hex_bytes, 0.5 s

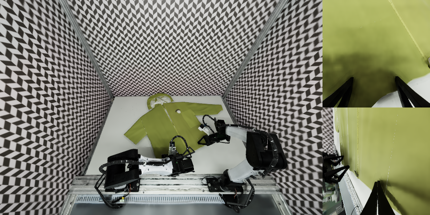R 271 768 287, -70 71 -2, 65 65 39, 0. L 61 769 198, 1 81 59, 100 -2 1, 85. Camera 797, -1 78 63, 100 1 0

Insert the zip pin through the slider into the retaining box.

8CF66A6E672A81F806DB17B17E78417FF8017FF18F
